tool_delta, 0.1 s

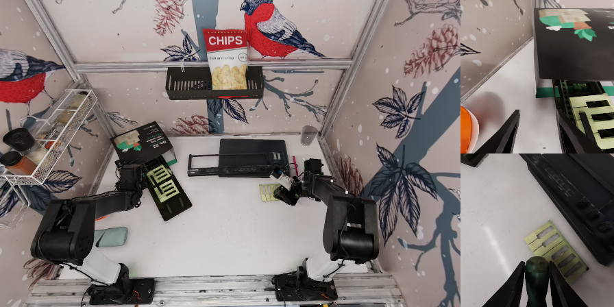R 199 800 467, -53 77 34, 56 1 83, 33. L -428 794 522, -45 59 67, 83 1 55, 50. Camera 874, 0 76 65, 100 0 0

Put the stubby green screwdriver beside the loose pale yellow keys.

R499535482493505507485 L500500500500500500501
